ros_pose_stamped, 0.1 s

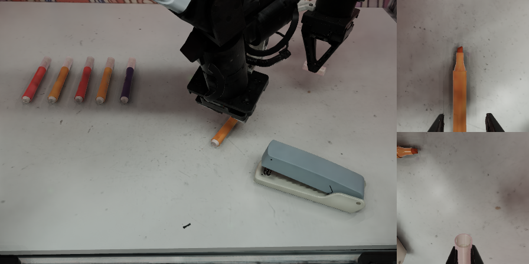R 336 -212 90, -12 6 -99, 81 -57 -14, 14. L 265 -68 43, 32 -22 -92, -53 -85 2, 37. Camera -142 9 411, 70 -4 -71, -2 -100 3
right_pose: {position: {x: 0.3365, y: -0.2116, z: 0.0895}, orientation: {x: -0.885, y: -0.461, z: 0.041, w: 0.056}}
right_gripper: {position: 0.0143}
left_pose: {position: {x: 0.2646, y: -0.0680, z: 0.0426}, orientation: {x: 0.942, y: -0.270, z: 0.188, w: 0.062}}
left_gripper: {position: 0.0369}

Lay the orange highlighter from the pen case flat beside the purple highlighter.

right_gripper: {position: 0.0000}
left_pose: {position: {x: 0.2630, y: -0.0643, z: 0.0252}, orientation: {x: 0.944, y: -0.277, z: 0.174, w: 0.048}}
left_gripper: {position: 0.0374}
